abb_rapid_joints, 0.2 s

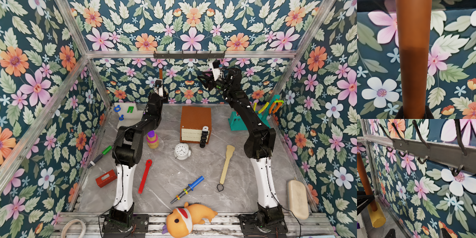R joints 13 143 144 -1 -39 -1, 642 -57 335, 61 79 -1, 79 -61 1, 41. L joints -13 129 94 41 -9 4, 649 172 252, 99 -9 9, -9 -99 -7, 17. Camera -119 66 889, 64 1 -77, 0 -100 -1
T_ROB_R: MoveAbsJ [12.9,143.3,144.3,-0.9,-39.3,-1.0], vmax, fine, tool0;
T_ROB_R: g_MoveTo 41.1;
T_ROB_L: MoveAbsJ [-13.2,128.8,94.1,40.6,-8.5,3.9], vmax, fine, tool0;
T_ROB_L: g_MoveTo 16.8;

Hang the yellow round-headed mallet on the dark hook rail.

T_ROB_R: MoveAbsJ [13.7,144.7,145.8,-0.9,-38.0,-0.5], vmax, fine, tool0;
T_ROB_R: g_MoveTo 41.3;
T_ROB_L: MoveAbsJ [-12.2,135.2,104.1,32.7,-12.0,-0.2], vmax, fine, tool0;
T_ROB_L: g_MoveTo 0.0;
